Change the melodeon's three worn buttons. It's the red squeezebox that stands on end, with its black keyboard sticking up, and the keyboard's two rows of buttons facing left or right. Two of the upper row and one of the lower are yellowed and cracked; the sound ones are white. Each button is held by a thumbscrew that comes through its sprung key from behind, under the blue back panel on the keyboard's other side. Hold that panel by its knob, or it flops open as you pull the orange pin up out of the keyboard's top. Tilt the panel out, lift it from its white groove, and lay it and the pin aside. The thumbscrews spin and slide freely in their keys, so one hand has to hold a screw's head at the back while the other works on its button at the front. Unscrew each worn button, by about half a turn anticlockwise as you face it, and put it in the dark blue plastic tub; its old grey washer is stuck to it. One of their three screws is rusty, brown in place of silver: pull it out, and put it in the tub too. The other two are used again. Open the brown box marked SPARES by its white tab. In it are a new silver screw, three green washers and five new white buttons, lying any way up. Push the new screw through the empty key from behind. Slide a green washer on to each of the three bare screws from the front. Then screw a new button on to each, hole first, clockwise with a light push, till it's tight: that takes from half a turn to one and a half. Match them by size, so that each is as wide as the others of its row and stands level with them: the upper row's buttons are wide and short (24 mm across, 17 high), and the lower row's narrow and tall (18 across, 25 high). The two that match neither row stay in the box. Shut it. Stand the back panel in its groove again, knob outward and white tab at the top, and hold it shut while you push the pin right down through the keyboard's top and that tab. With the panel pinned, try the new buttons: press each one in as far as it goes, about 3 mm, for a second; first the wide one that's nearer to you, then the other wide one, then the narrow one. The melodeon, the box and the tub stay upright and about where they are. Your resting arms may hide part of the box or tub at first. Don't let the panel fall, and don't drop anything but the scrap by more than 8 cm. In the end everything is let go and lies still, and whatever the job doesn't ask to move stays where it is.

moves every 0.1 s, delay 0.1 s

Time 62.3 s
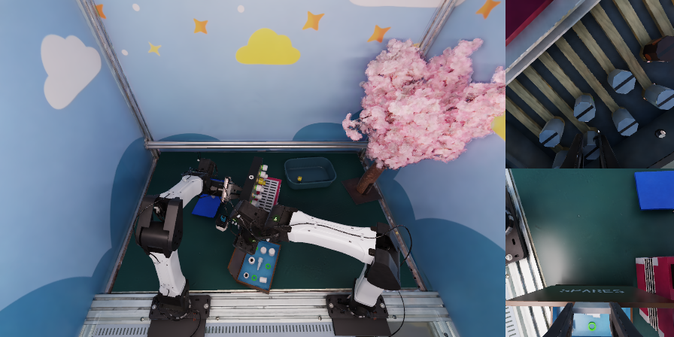C549 R489686332455588515533501594035 L499678373599513491515438577015

R499499502
R499498501
hold
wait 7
R500499500500500500522
R500499500500500500522
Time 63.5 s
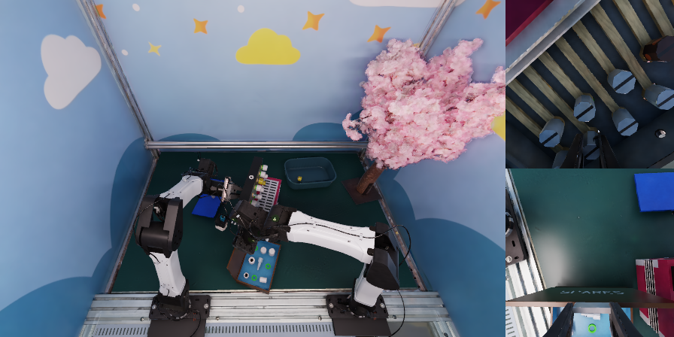C549 R488686333455588516533501594039 L499678373599513491515438577015

R500499499500499500514
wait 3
R504495498
R507490497
R512486495498501499500
R518482494497503498500
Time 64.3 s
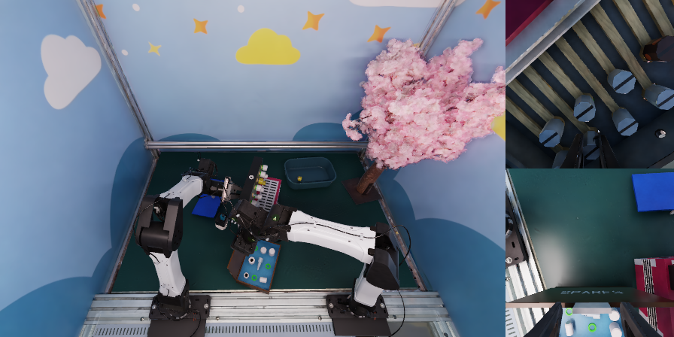C549 R489685333455588516534501594056 L499678373599513491515438577015

R524491495493509496500
R530499495490515495500
R535508496489520494500
R538515495488523492500
R542523492489524491500
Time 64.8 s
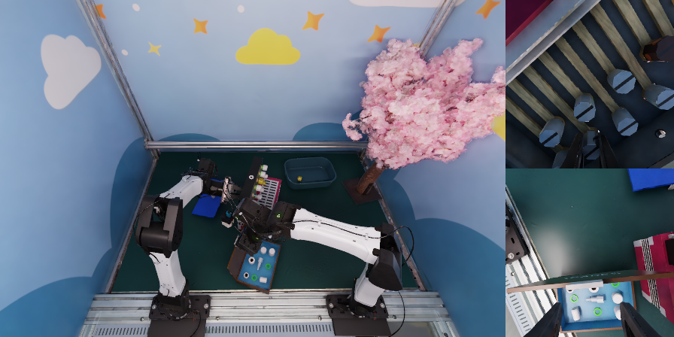C549 R496686332463592513549507587056 L499678373599513491515438577015

R543526493491526490500
R543528492493527491500
R540528492495528492500
R533529491498527493500
R525527492501524495500
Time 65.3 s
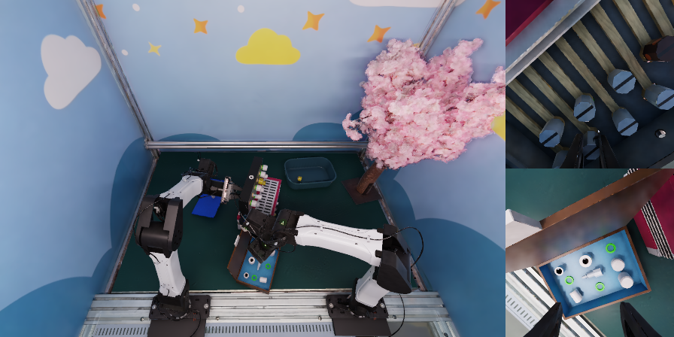C549 R511699328480597513574506567056 L499678373599513491515438577015

R517523493502521497500
R511513496503515499500
R507509499503513500500
R505509499504510500500
R507513496503509499500
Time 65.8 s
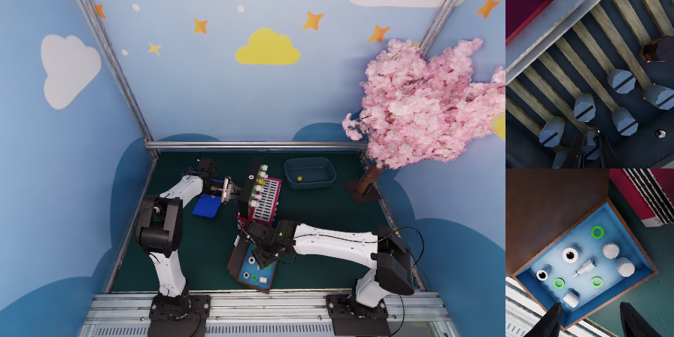C549 R514705325485597517585503553056 L499678373599513491515438577015

R508514496503508498500
R508513497502507498500
R507512498502507497500
R508514497502506497500
R508515496502506496500
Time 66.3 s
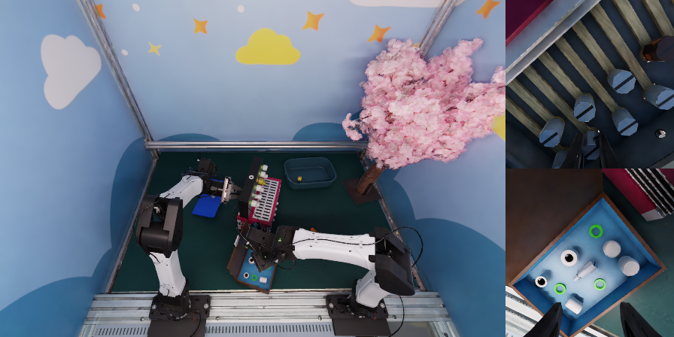C549 R513708324486597520588503547056 L499678373599513491515438577015

R509514497502504496500
R509511499502503496500
R510509500501502496500
R510508499501502496500
R510508499501501496500
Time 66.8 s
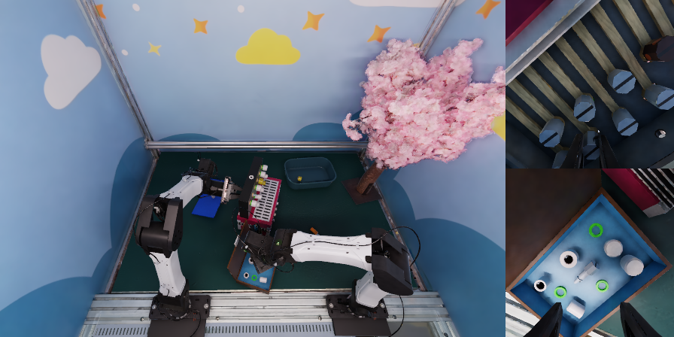C549 R513709323487597521590503544056 L499678373599513491515438577015

R510508499501501496500
R509507499501501496500
R505504499
R503502499
R503501499
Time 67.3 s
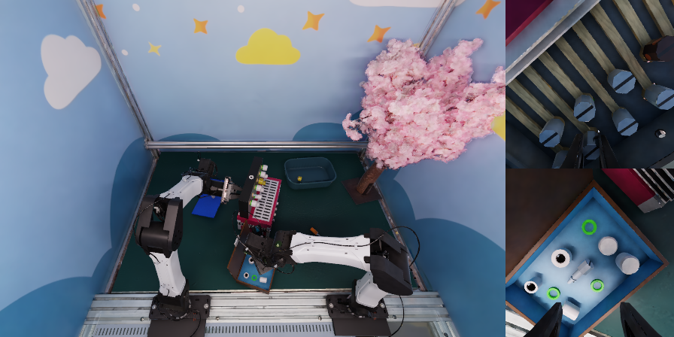C549 R515711323490597523590499543056 L499678373599513491515438577015

R503501500
R502500500
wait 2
R501501500500493500476
R502502499500486501476
R503503498500479501487
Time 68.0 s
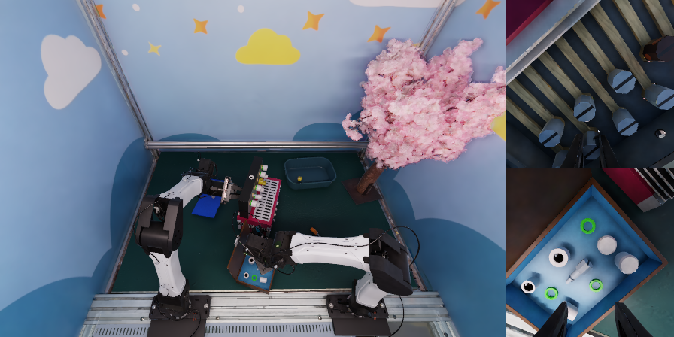C549 R517713323492597522589497546034 L499678373599513491515438577015

R500500498500475503500
R495495500500473506500
R493493500500471507500
R493494499500470507500
R493495498500470507500
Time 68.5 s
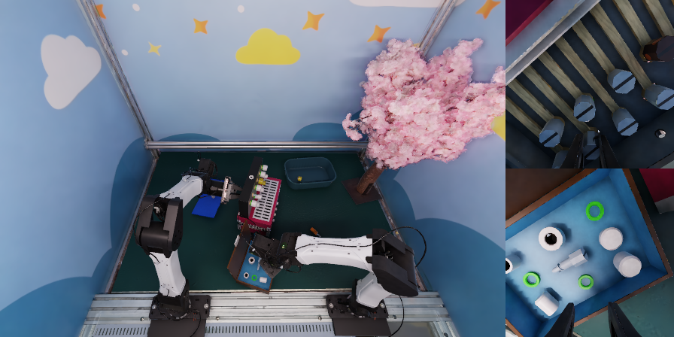C549 R520716323488598518572496569033 L499678373599513491515438577015

R493495497500470507500
R492495498500469507500
R492495498500470507500
R492494498500471508500
R491493498500479508500
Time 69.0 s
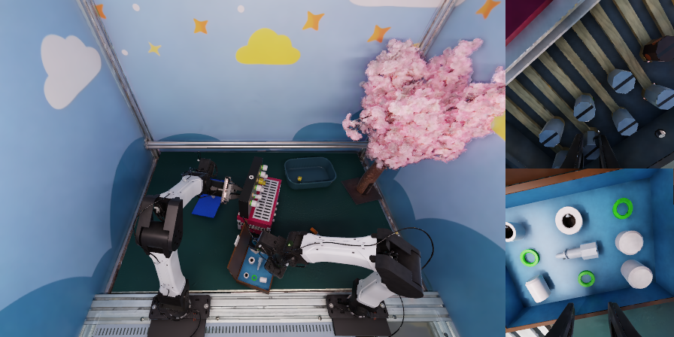C549 R521718323484598512549497587033 L499678373599513491515438577015

R490491498500486508500
R489490498500491507500
R490490499500494507500
R491490499500496506500
R491490499500497506500
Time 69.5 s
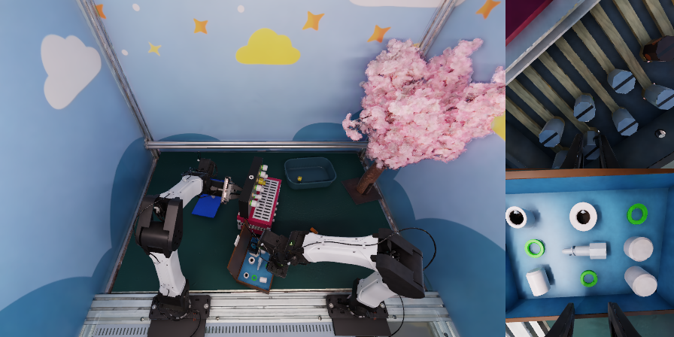C549 R521718322480598510536498593033 L499678373599513491515438577015

R492492500500498505500
R494494500500499504500
R497497500
R498498501
R500500501
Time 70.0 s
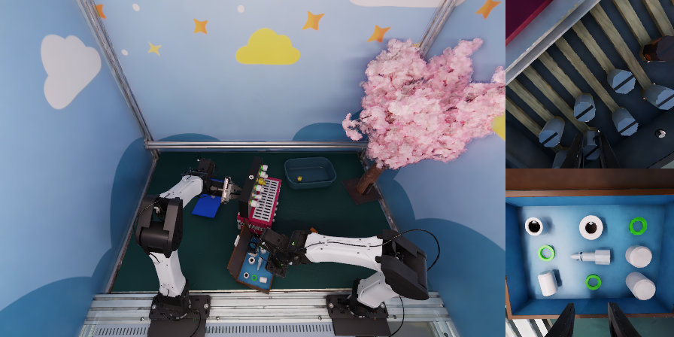C549 R519716322476596510535499594033 L499678373599513491515438577015

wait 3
R500505501499500498500
R499509501498500496500
R498515502498500495500
R497518502497500494500
R495515503497500494500
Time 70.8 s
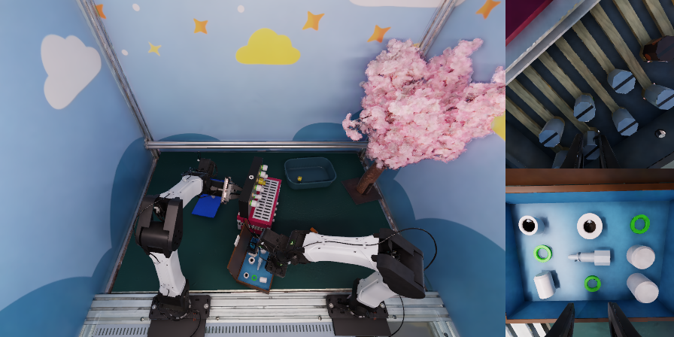C549 R519719322478597508535500594033 L499678373599513491515438577015

R493509503498499496500
R493507503499499497500
R496509501499499497500
R497511501498500496500
R496510501498500496500
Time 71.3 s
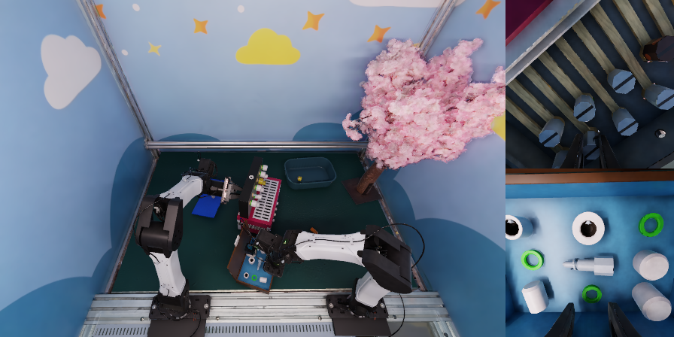C549 R518723323483598506535500594033 L499678373599513491515438577015

R495509502499500497500
R496506501
R497504500
R498503500
R498503500
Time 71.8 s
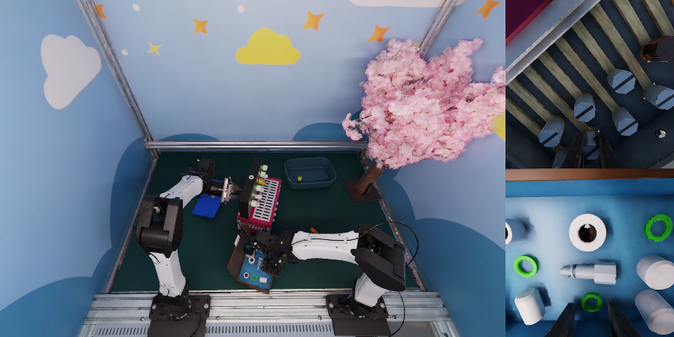C549 R518724323484599506535500594033 L499678373599513491515438577015

R498503500
R498503500
R498503500
hold
hold
hold
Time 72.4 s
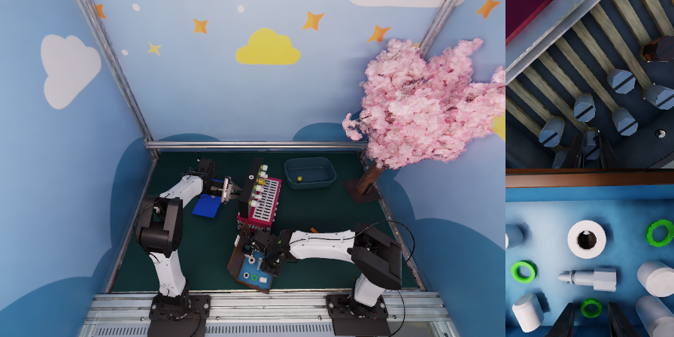C549 R517725324485599505535500594033 L499678373599513491515438577015

hold
hold
R501500500499500499481
R501500500499500500481
R500500500500500500490
R500500499500500500494
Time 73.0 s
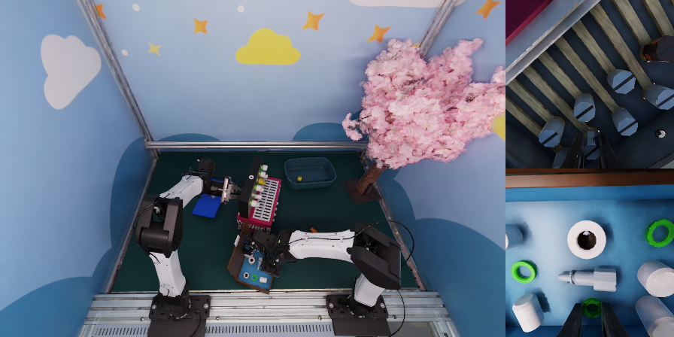C549 R517725324486599505535500594020 L499678373599513491515438577015

R501500499500500500494
R501500500500500500495
R502494500501500502505
R502488499502500504500
R504476499503500508500
R506466498505500511500
R507465500507500513500
R507469503508499513500
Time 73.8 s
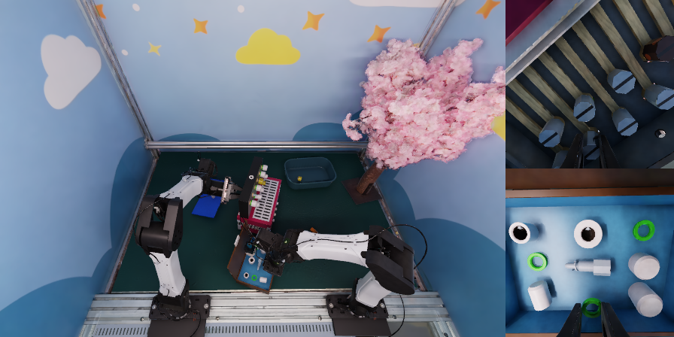C549 R518716323476597509535500594020 L499678373599513491515438577015

R508477510510499513500
R506479517513499515500
R504477523516498518500
R500474526519497520500
R496471529521496522500
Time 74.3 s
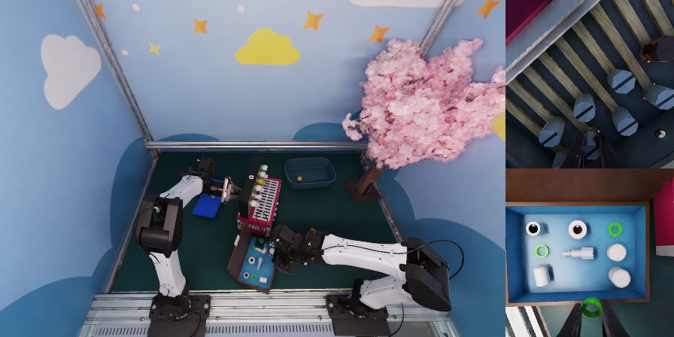C549 R522709327461590520535495593020 L499678373599513491515438577015

R494470530523496522500
R492470531523495523500
R490468531523495523500
R488467531523494524500
R486464529524493524500
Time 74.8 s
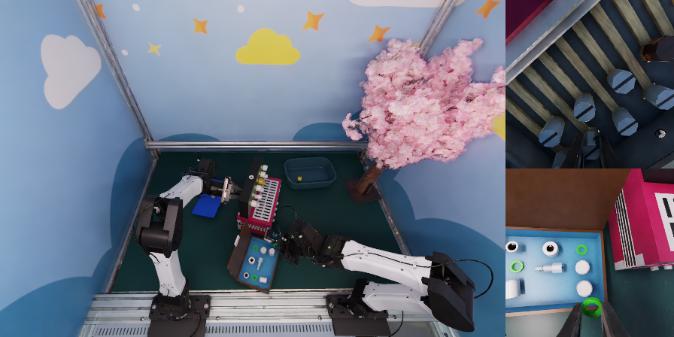C549 R524704336444575536536483592020 L499678373599513491515438577015

R485463528524492524500
R485461527524492524500
R485460526524492524500
R485462525523491522500
R486464524523491521500
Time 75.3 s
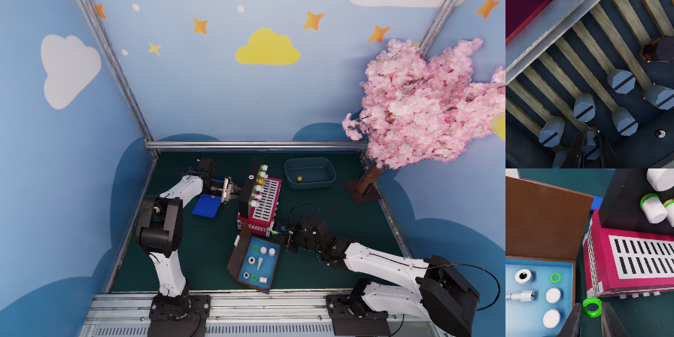C549 R522697347428552546537472589020 L499678373599513491515438577015

R487463523523491521500
R487461523523490522500
R488459523524489523500
R489457523524489523500
R490455521525489523500
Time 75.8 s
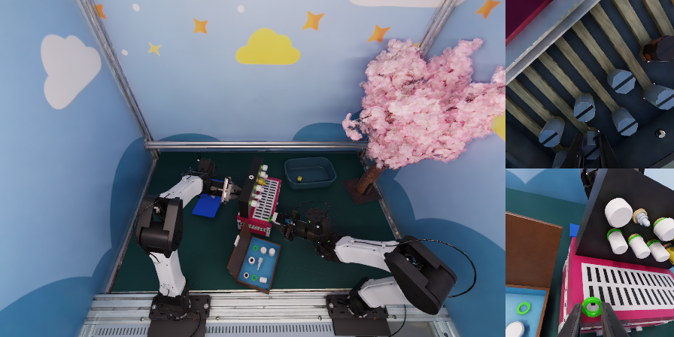C549 R518693359416527547537465586020 L499678373599513491515438577015

R491451519524489522500
R491448519524489521500
R493449516522490519500
R495455512519491517500
R495464507515493514500
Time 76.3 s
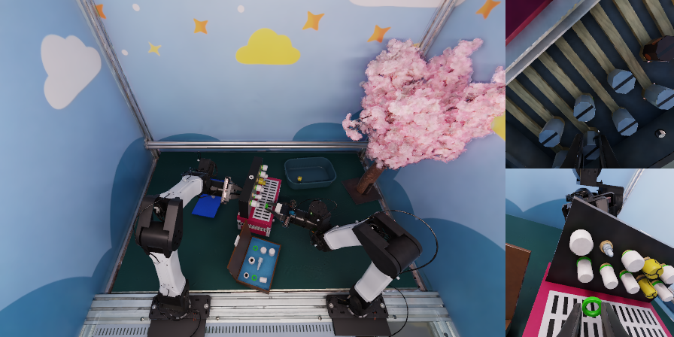C549 R516686368409504542536457583020 L499678373599513491515438577015

R494469506513494512500
R492475503510496509500
R492480503508498507500
R492484501506499505500
R493487501504499504500
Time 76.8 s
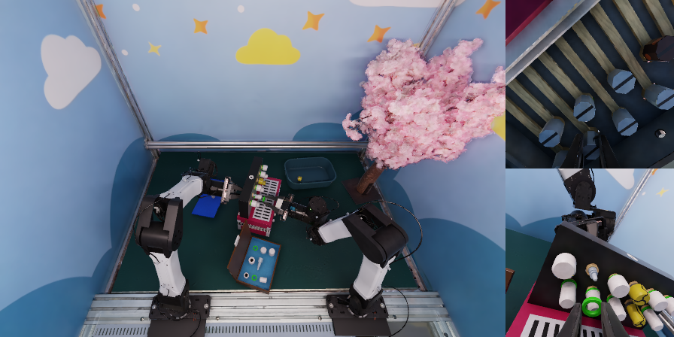C549 R513680371407493537536453581020 L499678373599513491515438577015

R492489500504500503500
R492490501503500503500
R491493502502501503500
R494494503502501503500
R497494503502502502500
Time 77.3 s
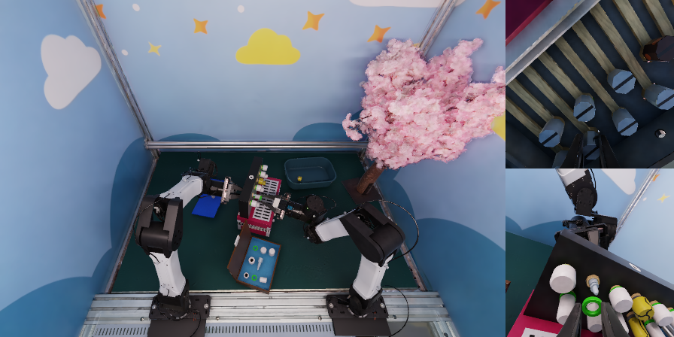C549 R510679371407491535535452581020 L499678373599513491515438577015

R500493503502502502500
R500492502502502503500
R500492502502502503500
R500492502502502503500
R500492501502501502500
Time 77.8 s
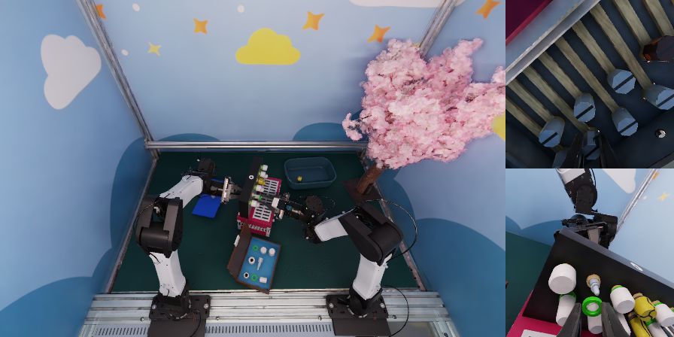C549 R509679372407491535535452581020 L499678373599513491515438577015

R500493500502501502500
R500495500
R500496499
R500498499
hold
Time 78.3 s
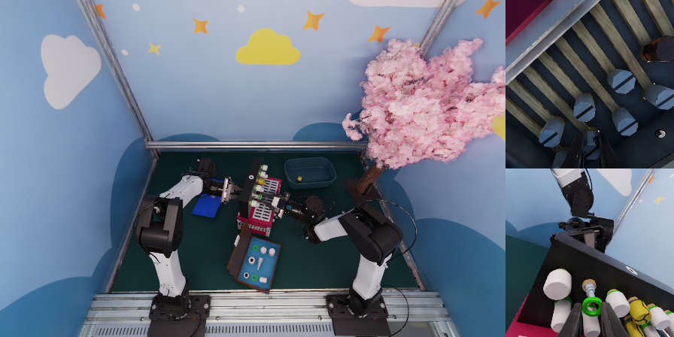C549 R509677372408489536537452579020 L499678373599513491515438577015

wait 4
R500501500
R499501500
R498502500
R497502501
R497502501
R498502502
R499502503
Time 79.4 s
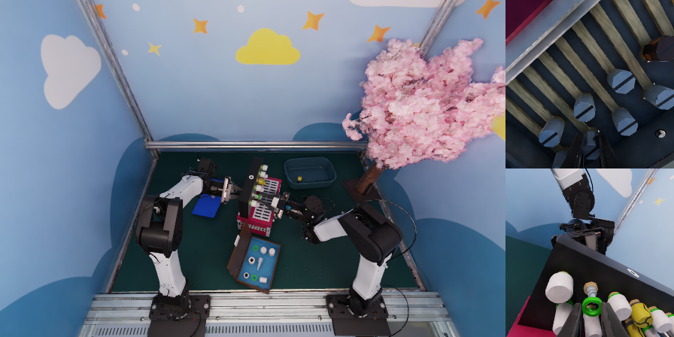C549 R508677372407488536537452579020 L499678373599513491515438577015

R499502503
R499502503
R500503502
R500503501
hold
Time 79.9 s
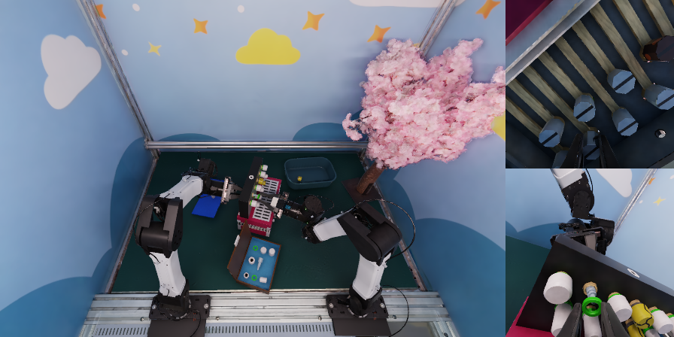C549 R508677372407489536537452579020 L499678373599513491515438577015

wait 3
R500500501
R497499502
R495499502
R492498503
R491500501
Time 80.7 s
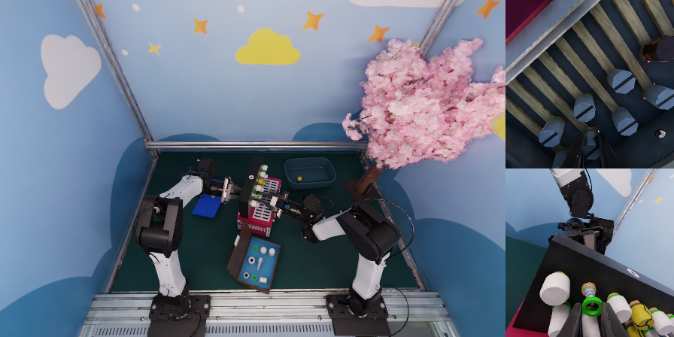C549 R507677373408488536537452579020 L499678373599513491515438577015

R490501501
R492503502478496507500
R494503502456493515500
R494503502438490522500
R495502501428488526500
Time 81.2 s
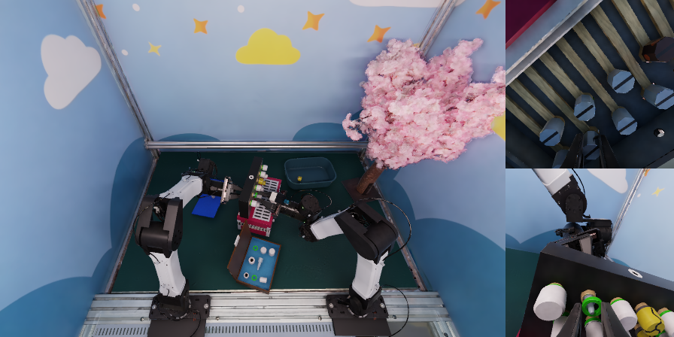C549 R506677374408487537539479590020 L498678373599513491515439577015

R495502500423487528500
R495501499421486530500
R495501498421486530500
R495500498421486530500
R495499498442489522500
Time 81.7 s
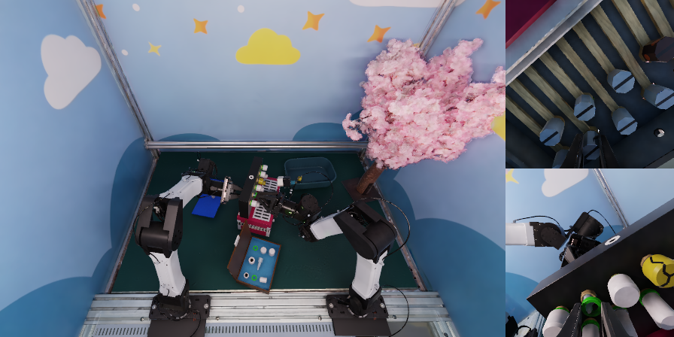C549 R505680373408488538519571568020 L498678373599513491515439577015

R494499499464493514500
R494498498482496507500
R495498499491497503500
R496498499496498502500
R496498499
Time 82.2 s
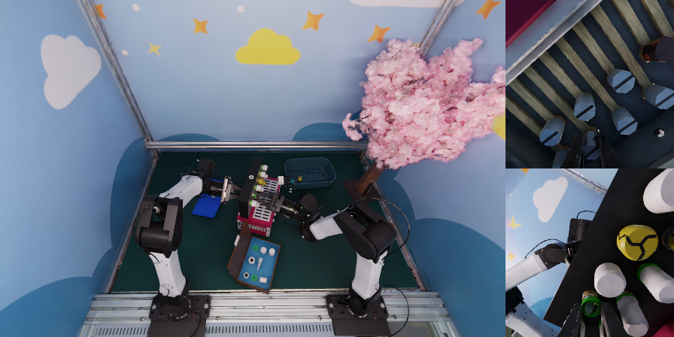C549 R505680373408488537506589544020 L499678373599513491515439577015

R500500500500500500500
hold
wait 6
R501499499
R503499497
R503499497
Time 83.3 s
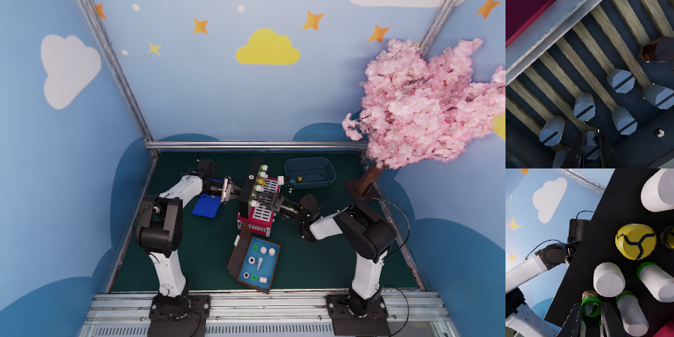C549 R505680373408488537506590544020 L499678373599513491515439577015

R503499497
R503499497521503492500
R504499496542506483500
R504499496560509476500
R504500496569510472500
R504501497573511470500
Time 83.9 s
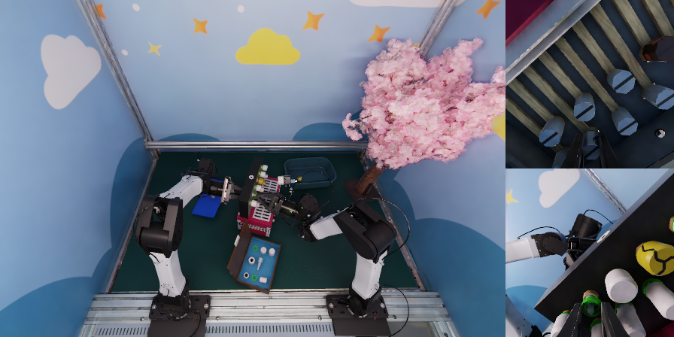C549 R505679373408487537523558578020 L499678373599513491515438577015

R504502497575512469500
R502501498533506486500
R500501499490499503500
R500501500456494516500
R498501501438491523500
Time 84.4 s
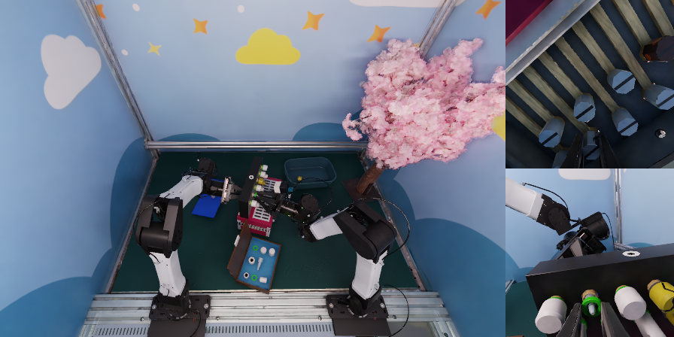C549 R505679373408487537533524591020 L499678373599513491515438577015

R497500502428489527500
R496500502423488529500
R497501502442491522500
R497501500463494514500
R497500501480497507500
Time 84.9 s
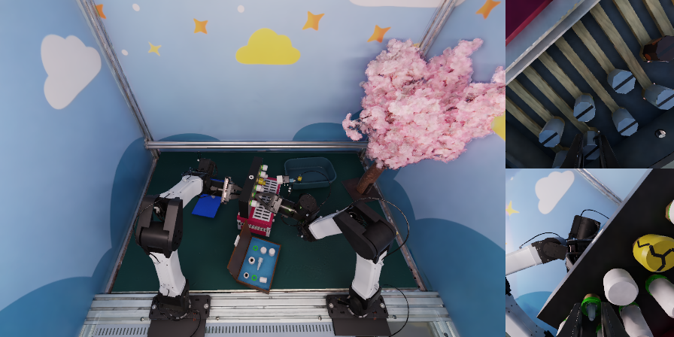C549 R503679373408488537510585552020 L499678373599513491515438577015

R497500501489499504500
R500500500500500500500
R500500500500500500500
hold
hold
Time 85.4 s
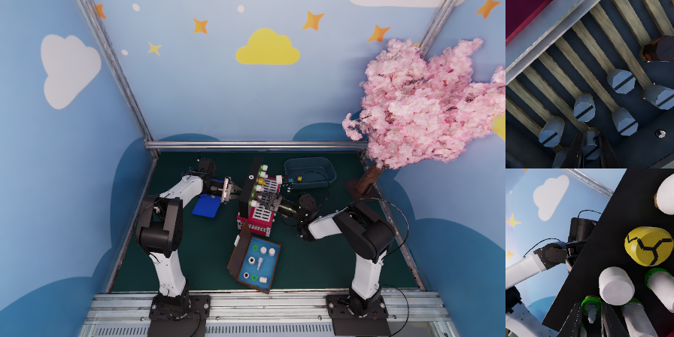C549 R503679373408488537507588547020 L499678373599513491515438577015

hold
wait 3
R500500500500500500514 L500500500500500500514
R500500500500500500508 L500500500500500500511
L500500500500500500507
L500497502
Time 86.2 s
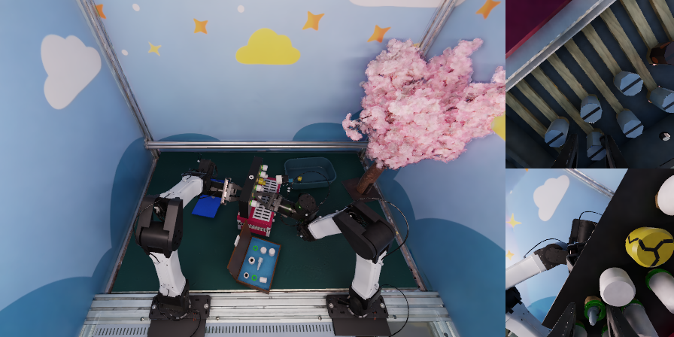C549 R503679373408488537507588548029 L499679373599514491516440579026

L500497502
L500497502
L500497502
R505501498 L496497503502499499500
R510501497 L491496503502497499500
R520501494 L481495504502494499500
R529501489 L472493505502491499500
R531496489502500499500 L469493505502491500500
R527491489504500499500 L470496506501491501500
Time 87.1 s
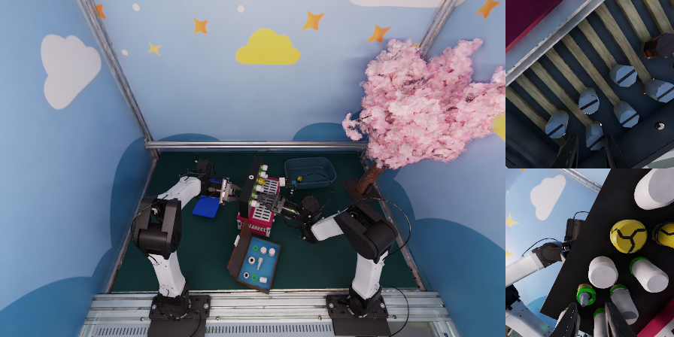C549 R509682372408490539510589545028 L495676373599512495512437577026

R520489489506499497500 L478503504500493502500
R516491488506499495500 L484505502500496503500
R516494488507499493512 L487506500500497504500
R516498489506500491512 L488506500500497504500
R517501490506500490508 L488507502500497504508
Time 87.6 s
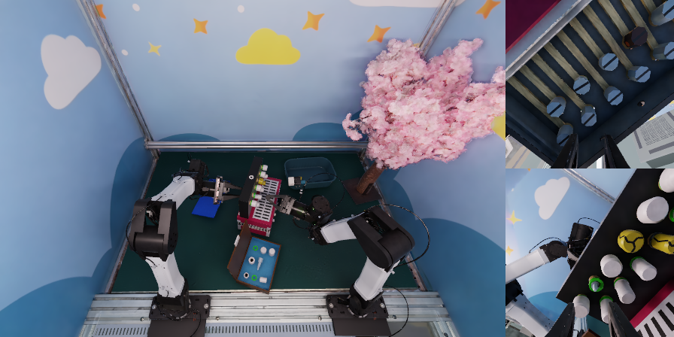C549 R515678370408491539514584552039 L492675373599512497510435576026

R517503490505501490500 L487509503500497504508
R517504489505501490500 L487509505500497505505
R517506489505501489500 L487510505500497505500
R517506489505500489500 L487513505499497505500
R517506489505500489500 L487516504498497506500
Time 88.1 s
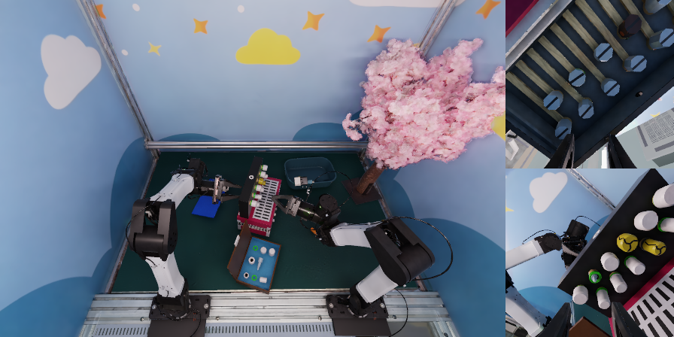C549 R521676368409497541524578558040 L491673372599512496511432572033

R517506489505500489500 L487517505498497506500
R517507488505500489500 L486517505498497506500
R518507488506501488500 L486517505499498507500
R519508487506501488500 L486518504499498507500
R521508486506501487500 L485519503499498508500
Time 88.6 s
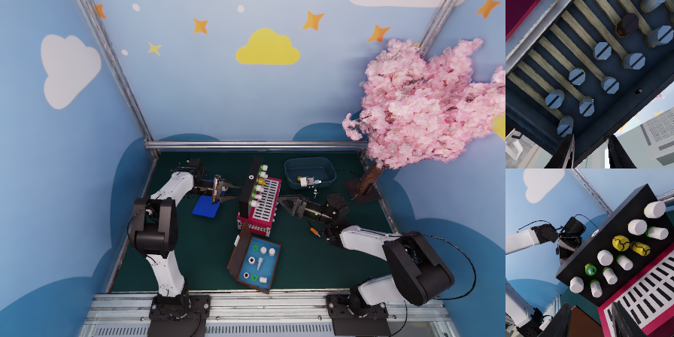C549 R527675367410504544535568564040 L490673372599512496512430570033

R523509486506501485500 L485520501499499509500
R527509484508501483500 L484520501500499509500
R529510483509502481500 L484520501501500509500
R532511481510502479500 L483520499501500510500
R533513480510502478500 L483520498501501510500
